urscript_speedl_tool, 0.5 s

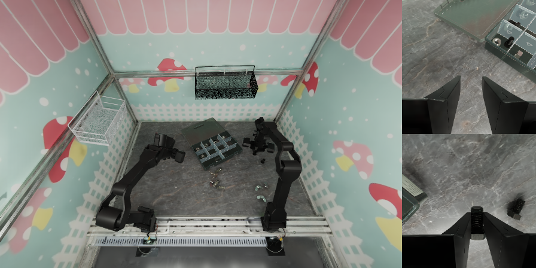R 346 818 531, 0 100 4, 96 1 -28, 11. L -160 739 483, 28 74 61, 91 -1 -41, 24. Camera 895, 0 77 64, 100 0 0

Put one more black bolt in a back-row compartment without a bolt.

speedl(in_tool([0.055, -0.234, -0.030, -0.01, 0.38, -0.66]), a=5) # right
rq_move(255) # right
speedl(in_tool([0.000, 0.000, 0.000, 0.00, 0.00, 0.00]), a=5) # left
rq_move(184) # left
